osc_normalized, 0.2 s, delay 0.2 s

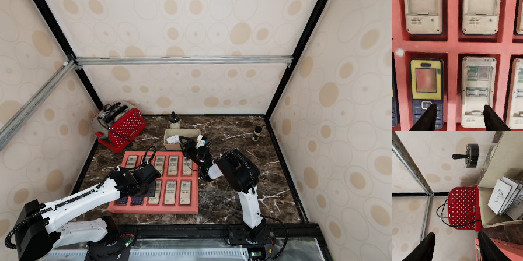R 422 14 138, 77 64 0, 0 0 -100, 56. L 173 165 96, 30 0 -95, 0 -100 1, 56. Camera -129 -55 885, 64 -1 -77, -1 -100 0

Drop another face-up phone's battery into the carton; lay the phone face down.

[0.000, 0.000, 0.000, 0.000, 0.000, 0.000, -0.19, 0.004, 0.032, -0.006, 0.000, -0.008, -0.008, -0.31]
